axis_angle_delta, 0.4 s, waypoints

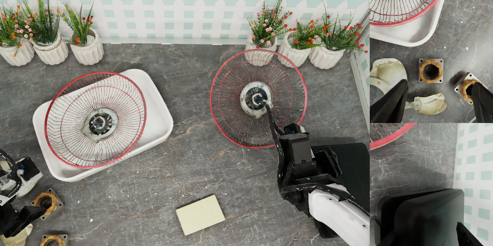R 344 -365 70, 48 -63 -61, 8 -66 75, 65. L 244 313 138, 34 -43 -84, -78 -63 1, 74. Camera 72 1 867, 43 -3 -90, -2 -100 2

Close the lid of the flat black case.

right position: -0.1 2.1 0.0; rotation: 0.86 -0.39 -0.35 0.4
left rotation: -0.37 0.92 0.15 0.1; gripper: 7.4
